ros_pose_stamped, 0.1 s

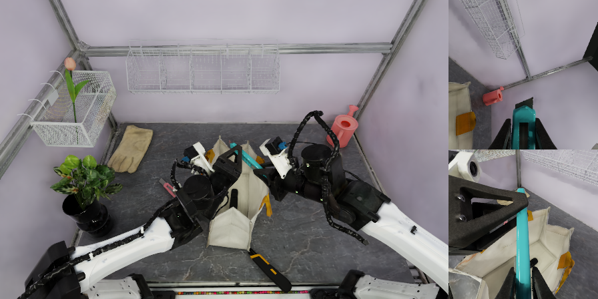R 258 -40 322, 59 69 -42, 75 -66 -2, 17. L 301 21 347, 88 -47 10, -24 -25 94, 24. Camera -115 59 866, 63 -1 -77, -1 -100 0
right_pose: {position: {x: 0.2581, y: -0.0400, z: 0.3218}, orientation: {x: -0.770, y: -0.345, z: -0.486, w: 0.228}}
right_gripper: {position: 0.0175}
left_pose: {position: {x: 0.3012, y: 0.0205, z: 0.3470}, orientation: {x: 0.624, y: 0.242, z: 0.485, w: 0.562}}
left_gripper: {position: 0.0242}

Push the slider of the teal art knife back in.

right_pose: {position: {x: 0.2457, y: -0.0693, z: 0.3102}, orientation: {x: -0.783, y: -0.327, z: -0.488, w: 0.203}}
right_gripper: {position: 0.0165}
left_pose: {position: {x: 0.3074, y: 0.0323, z: 0.3491}, orientation: {x: 0.616, y: 0.261, z: 0.499, w: 0.552}}
left_gripper: {position: 0.0000}
